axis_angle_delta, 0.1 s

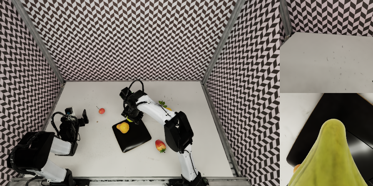R 331 -3 103, 9 17 -98, -46 -86 -19, 65. L 373 329 115, 98 16 -14, 16 -99 0, 92. Camera -112 -58 886, 64 0 -77, 0 -100 0

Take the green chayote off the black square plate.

right position: -0.7 -0.8 3.2; rotation: -0.80 0.59 -0.07 1.1; gripper: 2.4
left position: 0.0 0.0 0.0
